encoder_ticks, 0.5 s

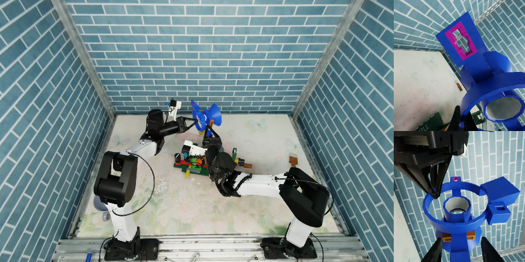R joints 54 103 55 60 45 -94, 376 10 292, 98 15 15, -13 -11 98, 46. L joints -13 108 69 33 53 -47, 460 60 260, 40 -92 -6, -55 -29 78, 6. Camera -126 62 903, 64 -1 -77, -1 -100 1
2662,3215,2675,2728,2557,978,46,1900,3276,2837,2424,2655,1512,6

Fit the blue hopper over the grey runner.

2688,3194,2633,2753,2585,973,46,1900,3271,2834,2440,2650,1509,0
